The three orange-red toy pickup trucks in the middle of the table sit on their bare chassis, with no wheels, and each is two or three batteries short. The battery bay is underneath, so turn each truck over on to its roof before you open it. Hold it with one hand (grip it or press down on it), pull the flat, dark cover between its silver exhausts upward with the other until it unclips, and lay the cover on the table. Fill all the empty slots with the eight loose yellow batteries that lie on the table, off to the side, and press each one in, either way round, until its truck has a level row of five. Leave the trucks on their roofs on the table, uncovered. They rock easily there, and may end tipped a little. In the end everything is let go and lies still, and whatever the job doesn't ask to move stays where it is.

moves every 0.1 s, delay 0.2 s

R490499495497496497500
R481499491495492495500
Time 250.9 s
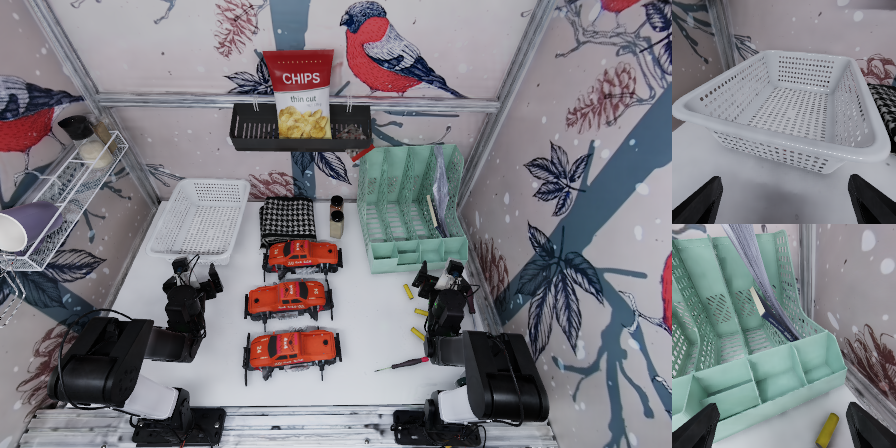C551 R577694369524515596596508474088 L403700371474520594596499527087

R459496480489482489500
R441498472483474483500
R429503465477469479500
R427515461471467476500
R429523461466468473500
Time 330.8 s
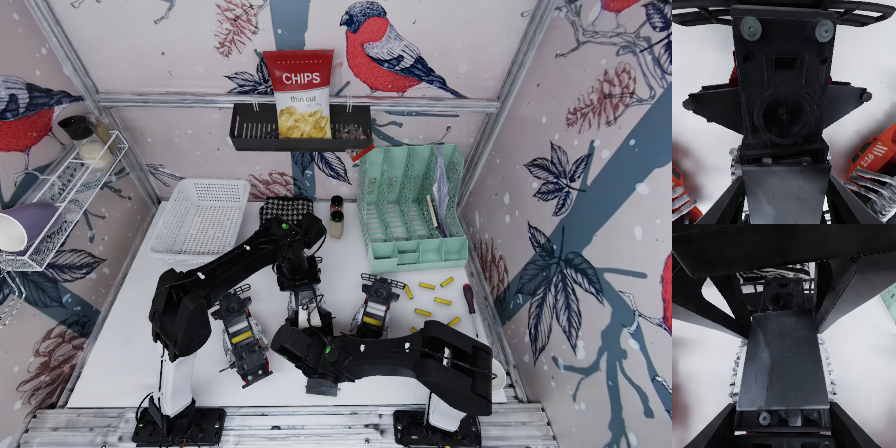C551 R484703339484551585598499519062 L482699354514599504597485518054

R514537488489496486490 L501492498500501497490
R514537487489496486490 L501492498500501497490
R514537487489496486490 L501492498500501497490
R514537487489496486490 L501492499501501496490
R514537488489496486490 L501492500501501497490
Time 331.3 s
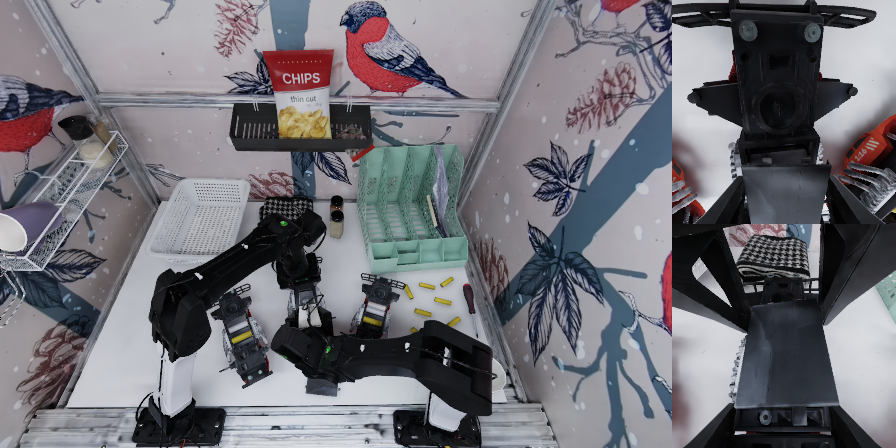C551 R484703339484551585598499519062 L483697354515599504597485517054

R514537488489496486490 L501492500501501497490
R514537487489496486490 L500492501
R513537487489495486490 L500493501
R514537487489496486490 L500495501
R514537488489496486490 L500498501
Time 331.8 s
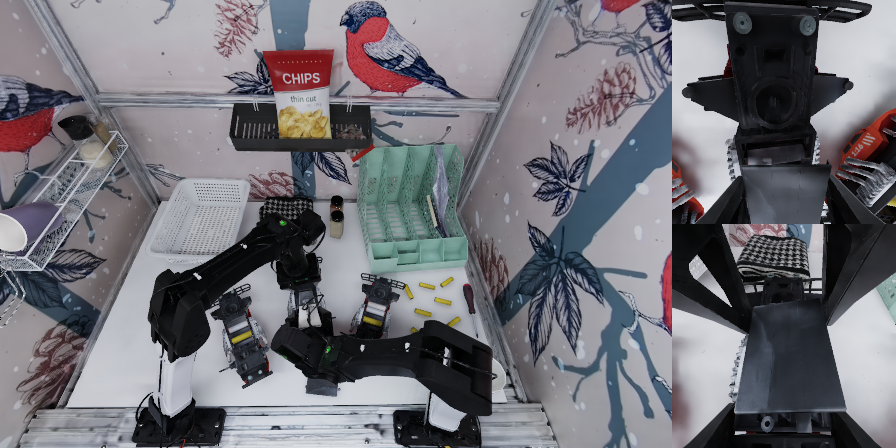C551 R484703339484551585598499519062 L483696353517598503597482517054

R514537487489496486490
R514537487489496486490
R514537487489496486490
R514537488489496486490
R514537488489496486490
R510524491492497490505 L492496505
R507511493495498493500 L483491509500501501490
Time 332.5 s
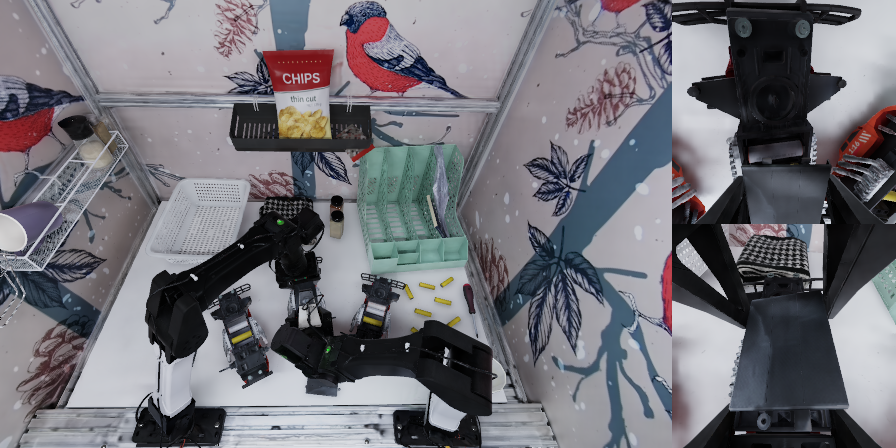C551 R484703339484551585598499519062 L483695353518598504597481516054

R504502496497499497500 L456490515501509502490
R501493500500500500500 L434491518501518504490
R501494500499500500526 L416495515500525506490
R501494499499499499526 L410499509499530508490
R501491499499499499516 L410505497499534508490
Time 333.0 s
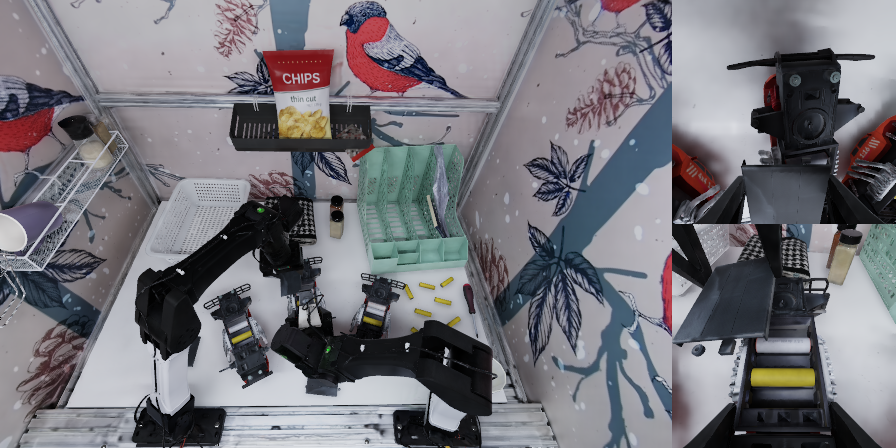C551 R484703339484551585598499519071 L465691363518598505598482509054

R501488499 L412508490498536508490
R502477497 L412509481498537508490
R501466495 L414508478499537508490
R502454492 L416513471499537508490
R503449489 L418517468499538507490
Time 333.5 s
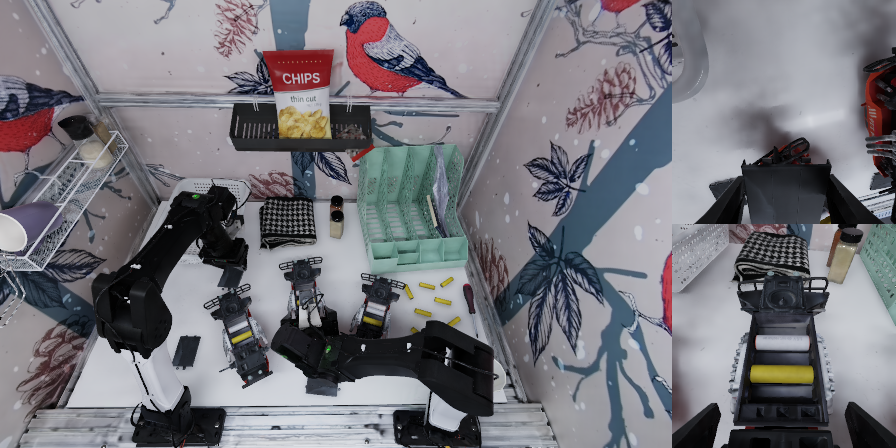C551 R484701339484552584598498520086 L427693363511599501597489477054

R528463489492506501500 L425533470500538507490
R553477492485512501500 L431547476501538507490
R581490493475520502500 L453562485501535506490
R596495494468524504500 L469570496503532506490
R603497491463527506491 L485564505504523504490
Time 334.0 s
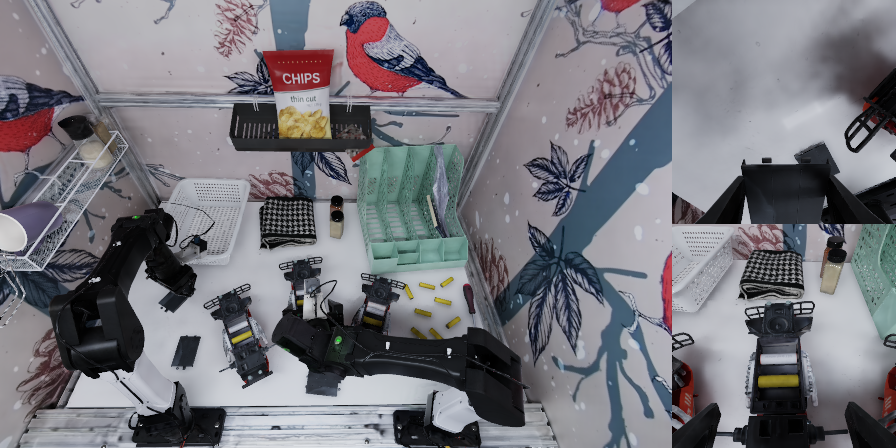C551 R492687337486558580599506512086 L396706349505600494583493444054

R604500485460526506491 L493558510504515503490
R601506479459525507489 L497544512503508502490
R597510475457523507493 L498535508502504501490
R592520472457521509491 L500522505
R585526471457519511494 L501516501
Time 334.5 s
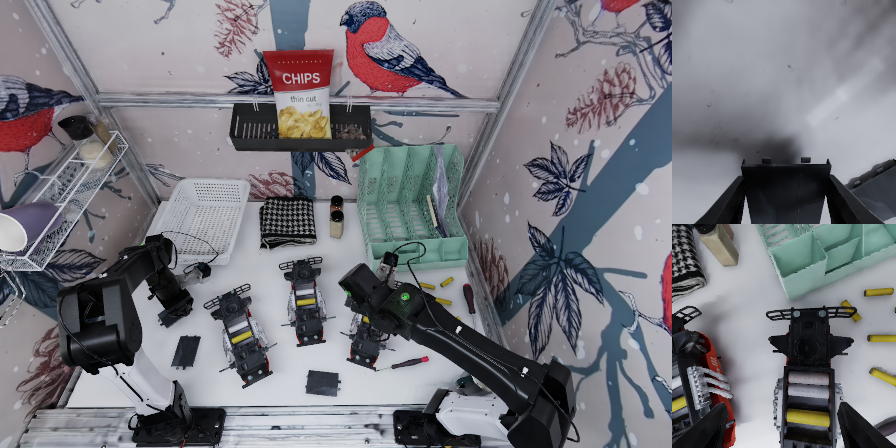C551 R533684340505585552592516465072 L393724350501600498571498429054

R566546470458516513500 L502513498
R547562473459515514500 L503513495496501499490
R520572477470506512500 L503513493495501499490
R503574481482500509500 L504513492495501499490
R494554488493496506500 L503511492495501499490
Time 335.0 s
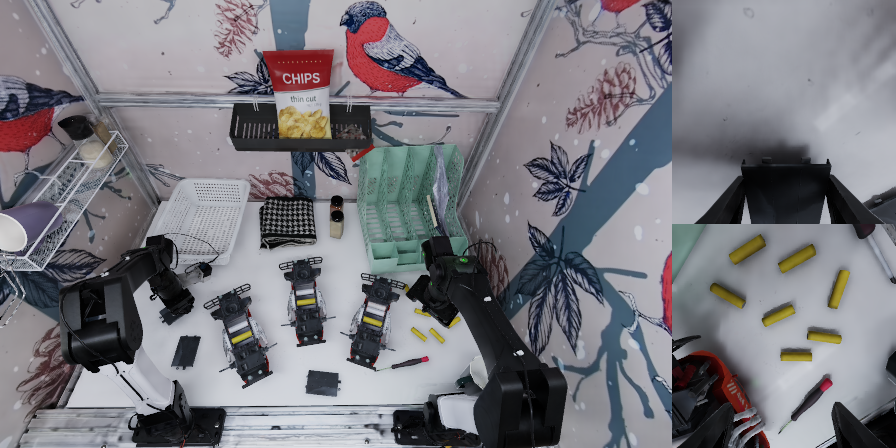C551 R565703336503600504572501430067 L392725352500600502570502429054

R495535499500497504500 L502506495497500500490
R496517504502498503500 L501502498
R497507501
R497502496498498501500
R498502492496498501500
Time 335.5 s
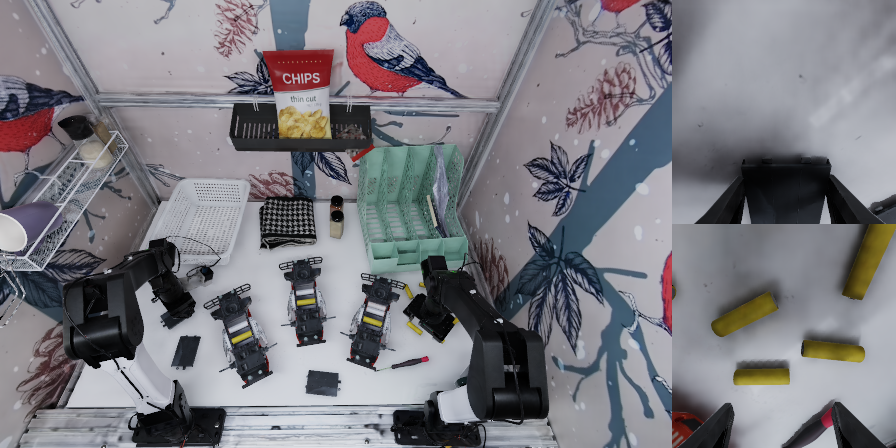C551 R563719335499600502573502432067 L393728350500600498570498429054

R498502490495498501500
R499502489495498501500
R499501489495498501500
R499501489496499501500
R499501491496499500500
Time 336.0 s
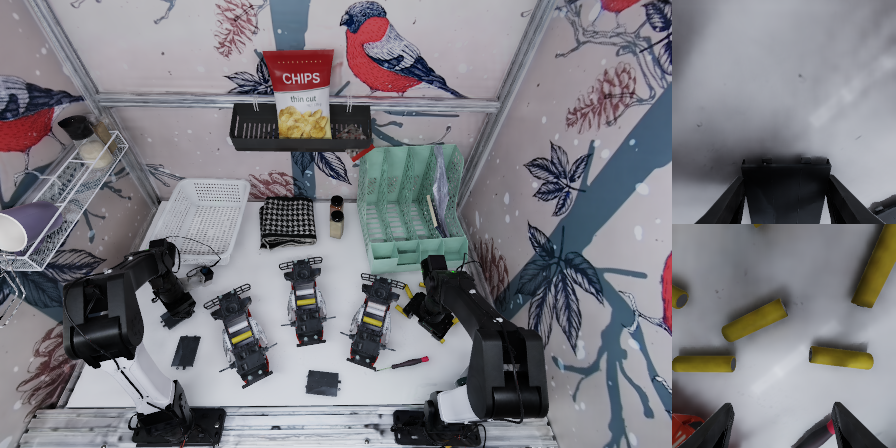C551 R563719335498600502574503433067 L393728350500600498570498428054

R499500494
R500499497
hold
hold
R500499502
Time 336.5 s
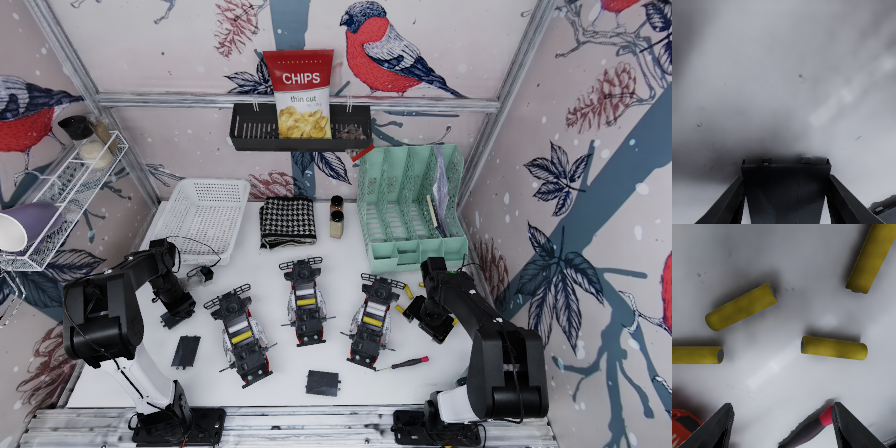C551 R563719332498600498574501433067 L393728350500600498570499429054

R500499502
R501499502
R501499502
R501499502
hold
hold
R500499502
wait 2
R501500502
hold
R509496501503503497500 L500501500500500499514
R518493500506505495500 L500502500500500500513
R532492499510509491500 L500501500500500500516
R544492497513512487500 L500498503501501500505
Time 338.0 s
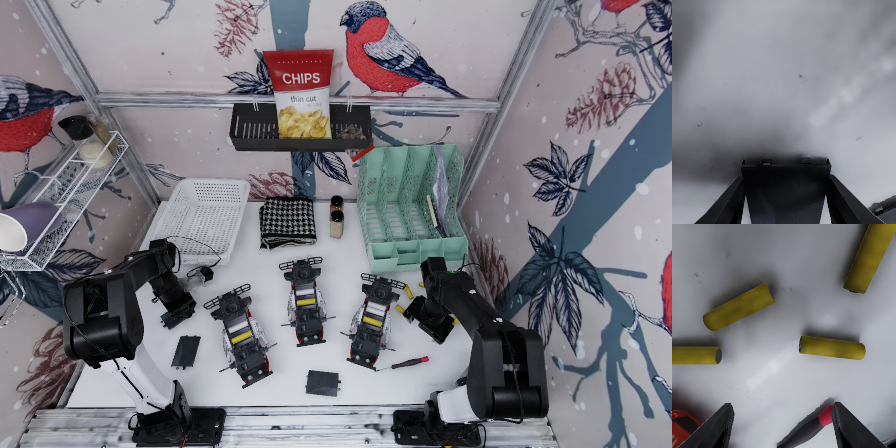C551 R564719332499600499574500433067 L393729349500600497570498429065

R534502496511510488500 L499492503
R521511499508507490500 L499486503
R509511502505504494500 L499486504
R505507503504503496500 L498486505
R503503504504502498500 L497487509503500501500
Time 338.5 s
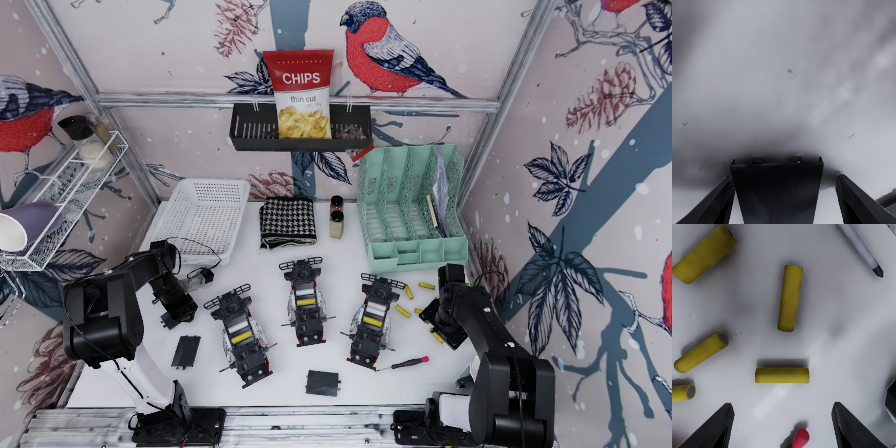C551 R575719331512599509565499424067 L393728348501600495570496429069

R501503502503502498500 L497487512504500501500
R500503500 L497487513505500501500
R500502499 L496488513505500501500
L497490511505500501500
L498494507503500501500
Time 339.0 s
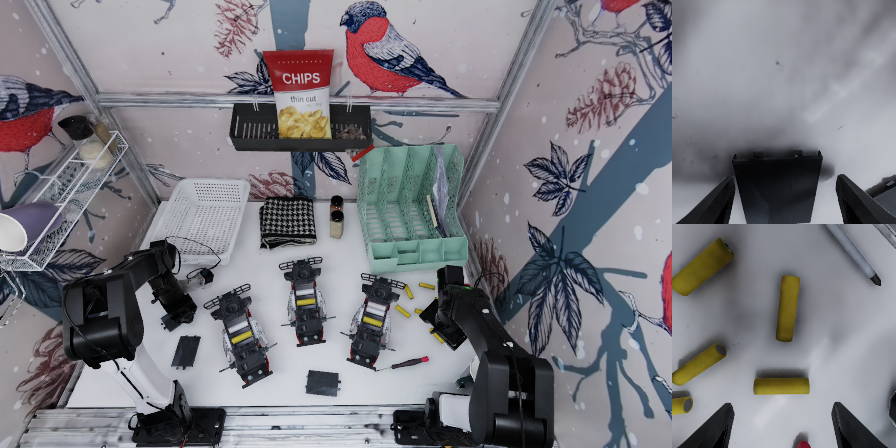C551 R576719332514598511564500423067 L393727348501600495570496429069

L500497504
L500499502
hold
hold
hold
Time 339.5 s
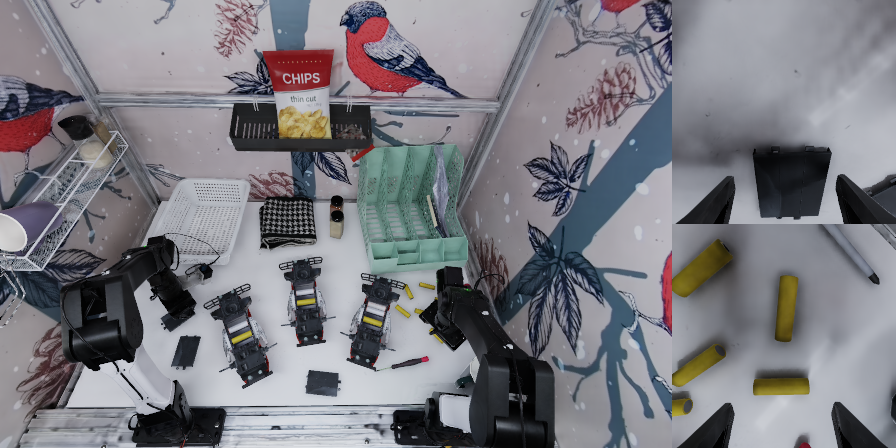C551 R576719332514598512563500423067 L393725350500600497570498429069

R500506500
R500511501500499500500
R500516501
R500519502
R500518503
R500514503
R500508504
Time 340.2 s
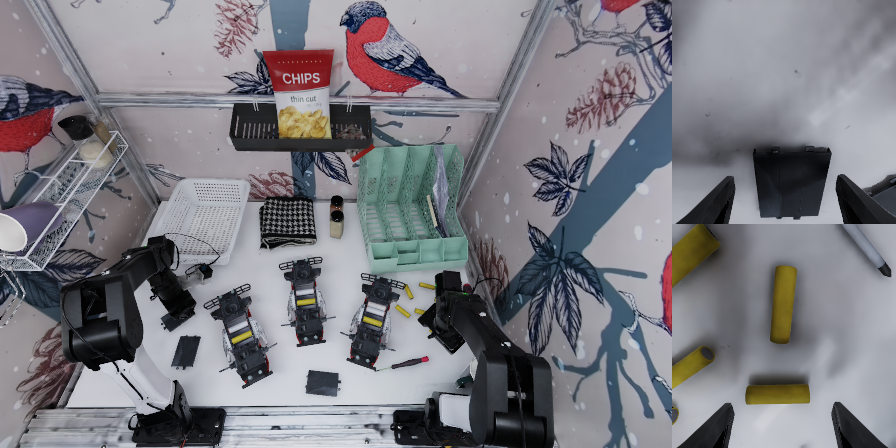C551 R576724331514598512563500423067 L393725350500600497570498429069

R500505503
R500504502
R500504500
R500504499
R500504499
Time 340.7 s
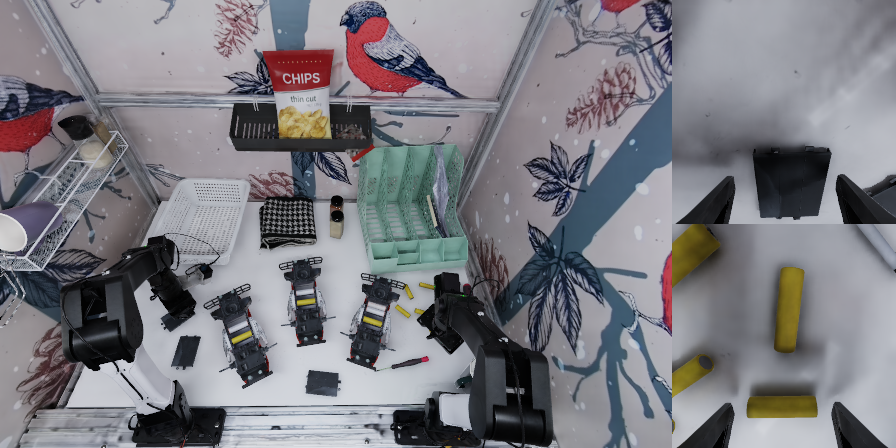C551 R576725332514598513563501423067 L393725350500600497570498429069

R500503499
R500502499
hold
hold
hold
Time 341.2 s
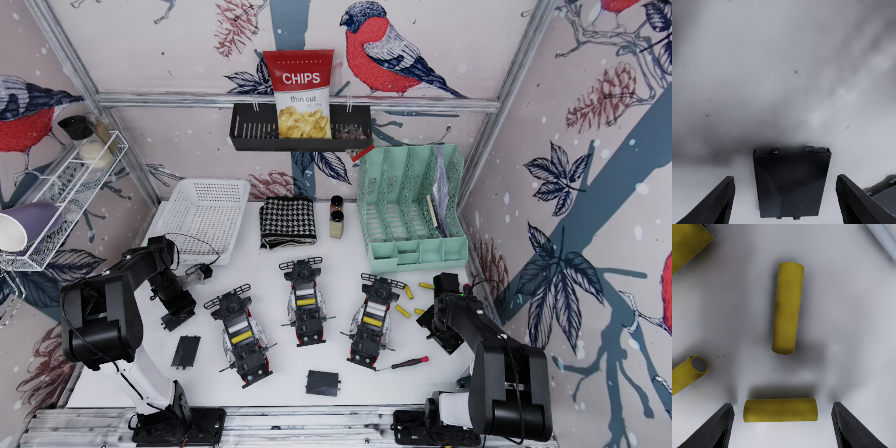C551 R576726332514598512563500423067 L393725350500600497570498429069

R500500500500499501475 L499489500502499499500
R500500500500499501475 L499478499503498498500
R500500500500500501487 L499452494512492491500
R499500500500500501494 L500430489520486484500
R498489500500500501494 L504424486523482480500
R497477500500500501494 L512427488522483478500
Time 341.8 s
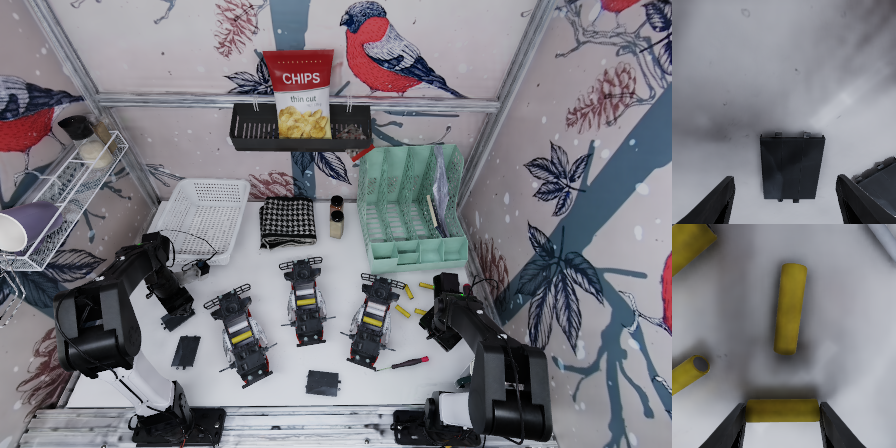C551 R576726332514598512565500424049 L392717350502600505573501431069

R487451501499490502504 L518451493515488480500
R477427503498481503500 L518469496510492482500
R462416500496472504500 L513487498504495487500
R453419491492468504500 L508494500502498491500
R439439479487466504500 L505496502502499495500
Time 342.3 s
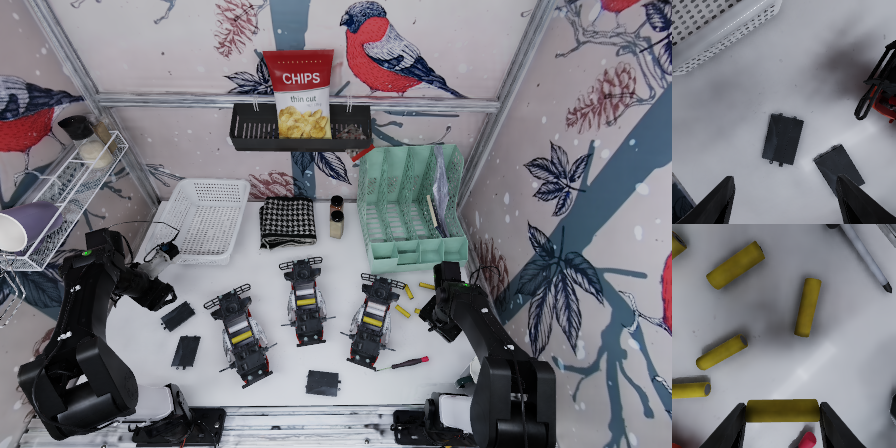C551 R572712335512598515572502431049 L393693347516594531585503447069

R430454474486466504500 L502497503502499496500
R423476473486475503500 L501497503502499497500
R422491476489485501500 L501497503502499497500
R434503481493497500500 L501498503
R446509487496505501500 L500499502
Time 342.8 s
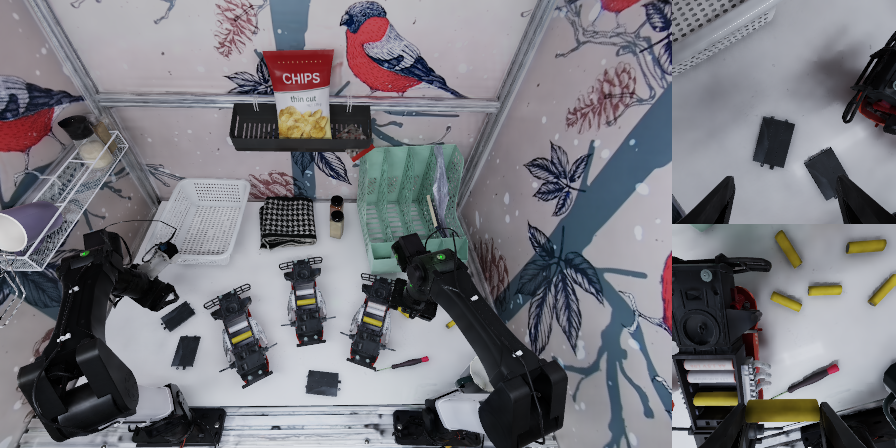C551 R540691332501600510597501475049 L395692346520593532586499449069

R470511495499509501500
R484510501501509502500
R494505504502507502500
R497503501501505501500
R498501500501503501500
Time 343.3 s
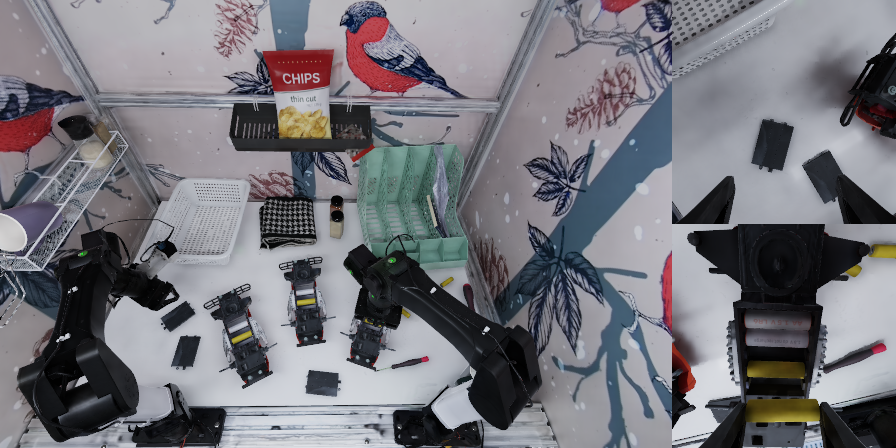C551 R527696329502600506596499474049 L395692347522592533586498449069

hold
hold
hold
R499499499
hold
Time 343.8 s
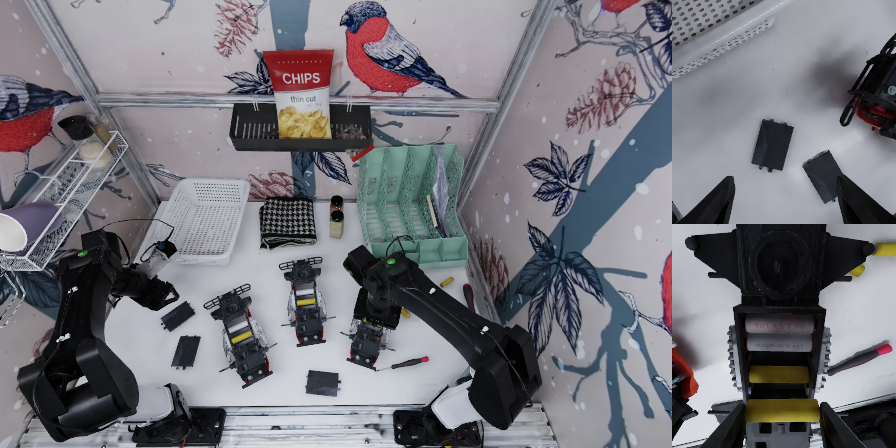C551 R527697329502600506596500472049 L395692347522592533586498449069

hold
hold
R499503499500501501500
R498508498
R498510498
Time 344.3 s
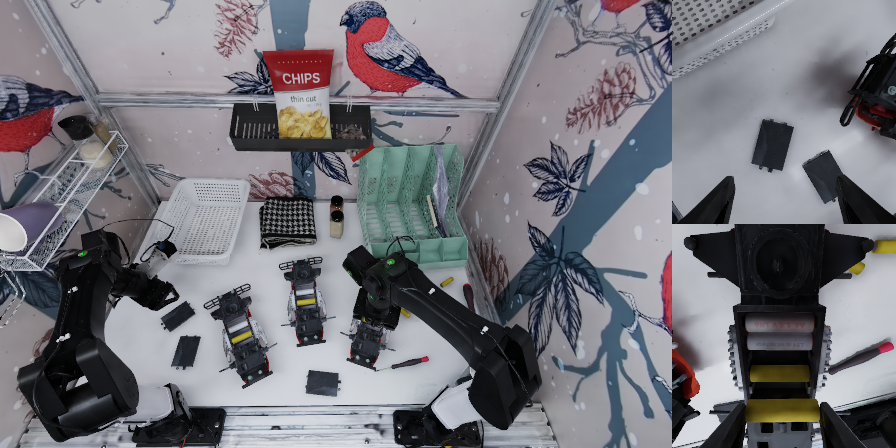C551 R527697329502600506596500471049 L395692347522592533586498449069

R498509500
R497504502
R498501502
hold
hold
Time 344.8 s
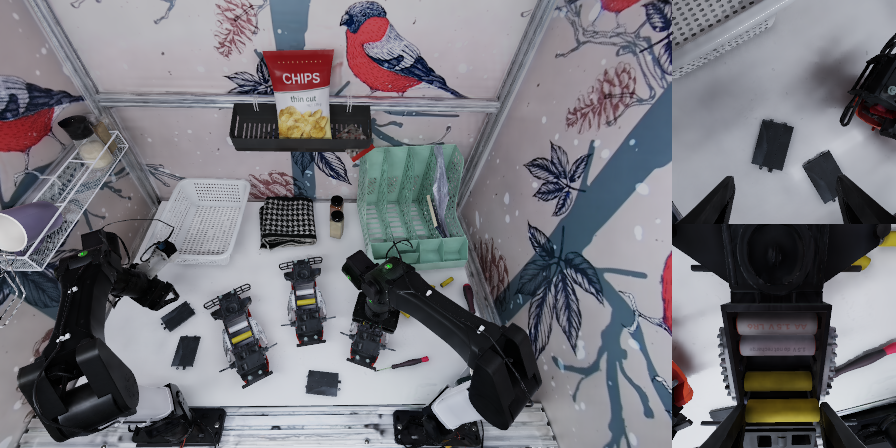C551 R526700329502600506595500470049 L395692347522592533586498449069

hold
R499500500
R499501500
R500501500501500501514
R500501500501500501509
R500496500501500501505
R500491500
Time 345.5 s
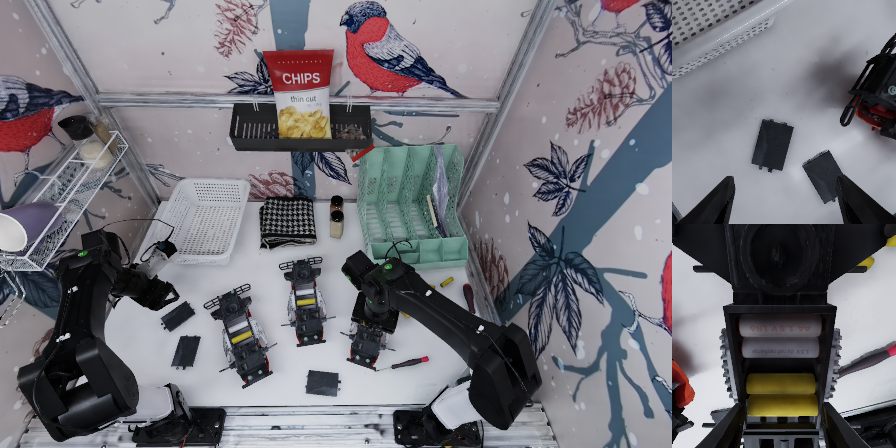C551 R526701328501600506595501470059 L395692347522592532586498449069

R500490501501500501495
R500489502500500500495
R500491502500500500466
R500492502500500500468
R501498501500500500483
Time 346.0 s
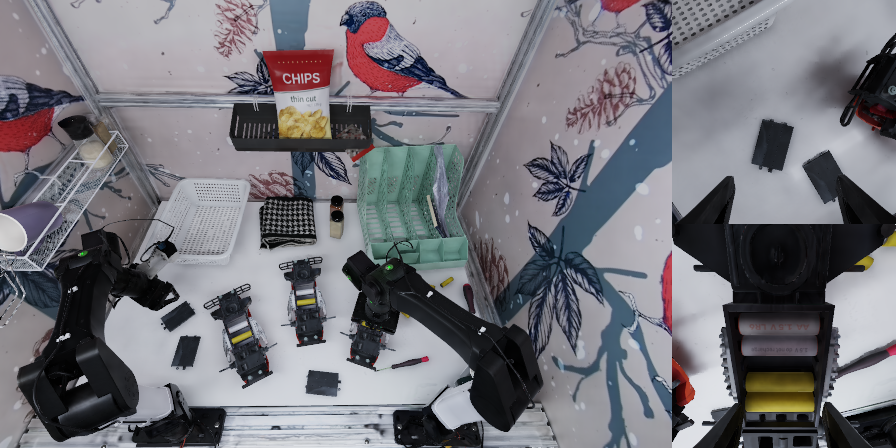C551 R526699329500600507595502470039 L395692347522592532586497449069

R501502501
R501507500
R501512500
R503512500499500499500
R503512500498500498500
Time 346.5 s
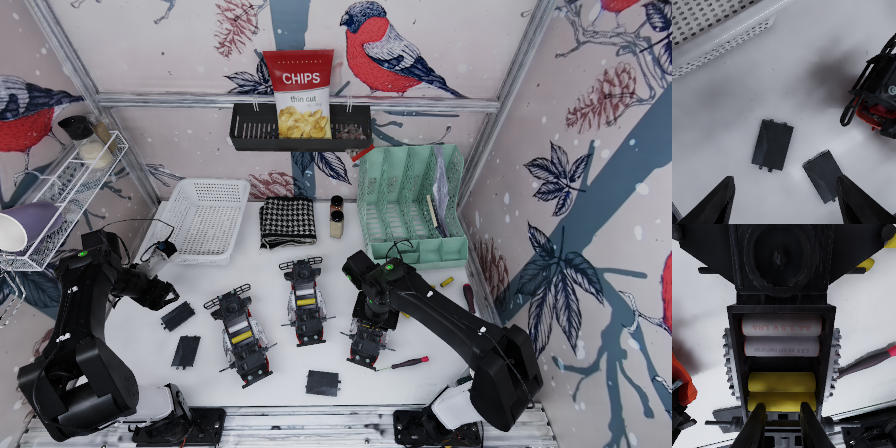C551 R526701328500600507595502470022 L395692347522592532586498449069

R504512500497500497500
R504512499497500496500
R504510500498500497500
R504510500498500497500
R504510500498500497500
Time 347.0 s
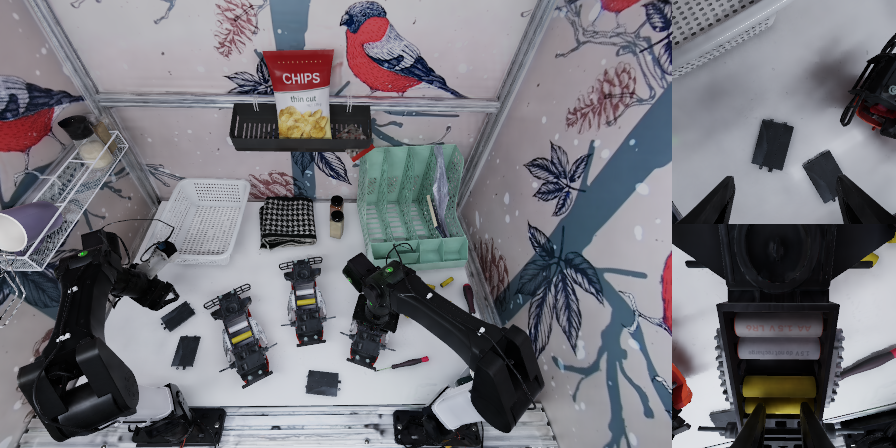C551 R526702328500600506595502470022 L395692347522592532586498449069

R504510500498500497500
R504510500498500497500
R504510500498500497500
R504510500498500497500
R504510500498500497500
R502503500499500498500
R501497500500500500500
R501487500
R501478501
R517467508501500499500
R532462516502500499500
R558469525502499497517
R576477530503497496517
R583491533503494496527
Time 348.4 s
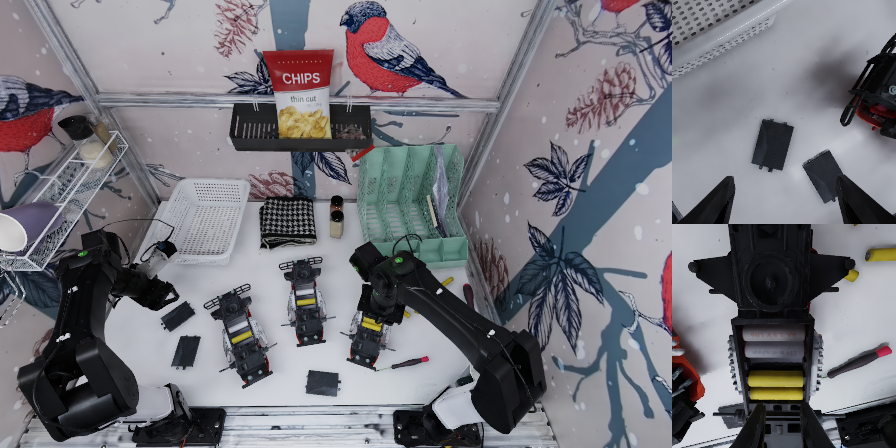C551 R531694332499600509594504467026 L395692347522592532586498449069

R582500535503491496518
R566525533504489497519
R551550533505488497510
R528569524504488498506
R513573520505490498500
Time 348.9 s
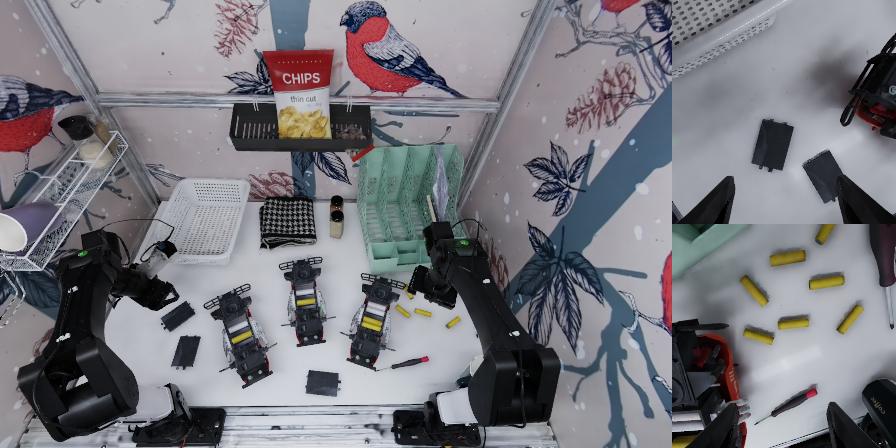C551 R564694344504599512592501462062 L395692347522592532586498449069

R504553521508492499500
R502535522510495499500
R502515522510497499500
R502506518507498500500
R501503513504498500500
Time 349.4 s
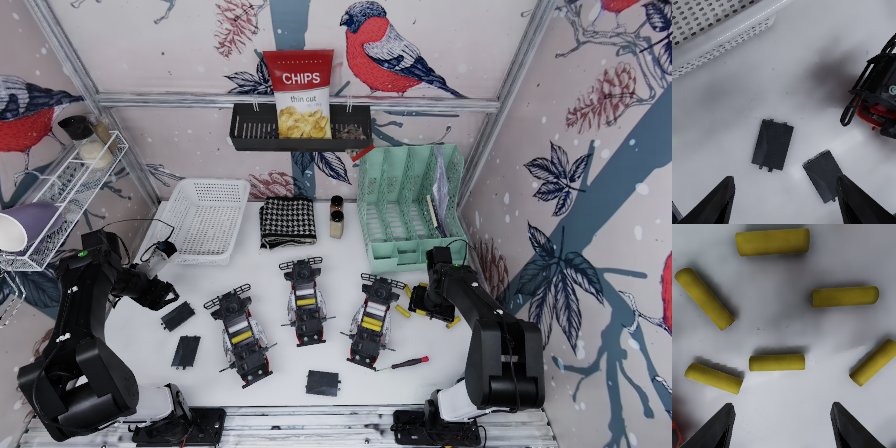C551 R568718345504599512595499469065 L395692347522592532586498449069

R501503508
R501503505
R501503503
R501502502
R501501502
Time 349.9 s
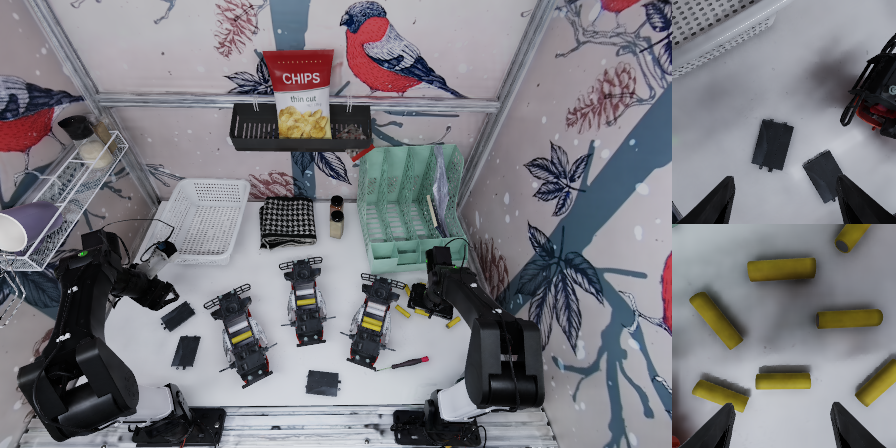C551 R568719348505598517596501470065 L395692347522592532586498449069

R502500502
hold
hold
R500498501
hold
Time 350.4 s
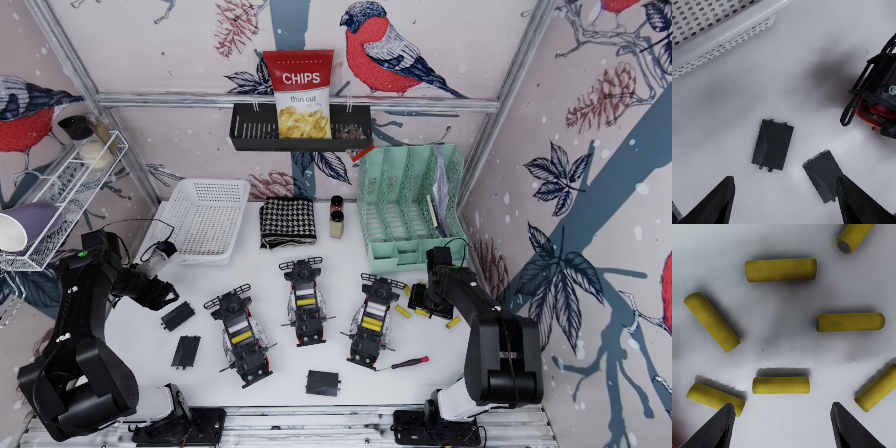C551 R569720348505598517596500471065 L395692347522592532586498449069

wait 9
R500505500
R499510501
R499517500
R499524499
R500524496
R499521495
R499513497
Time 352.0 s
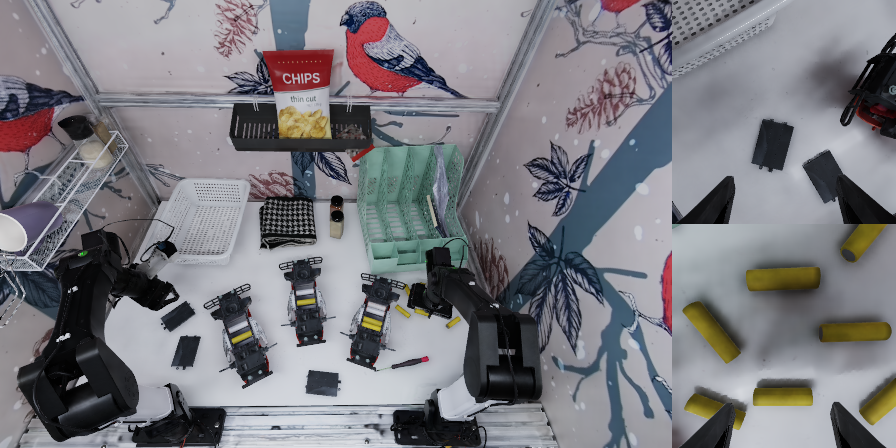C551 R569722350505598518596501471065 L395692347522592532586498449069

R499510497
R500509495
R500509494
R499509493
R499509493
